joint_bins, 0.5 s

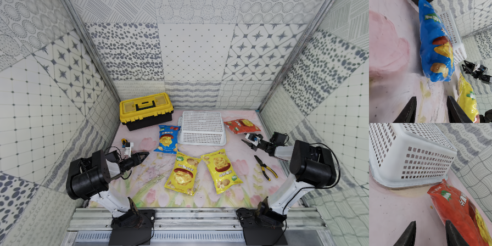R joints -25 110 48 19 -59 -73, 424 -337 71, 70 62 -36, 70 -48 53, 39. L joints 28 102 26 23 70 -10, 315 294 52, 62 -73 -27, -20 -48 85, 43. Camera -41 61 799, 63 0 -78, 0 -100 0

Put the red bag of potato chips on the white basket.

125 158 123 217 99 146 121 128 128 129 126 128 129 119
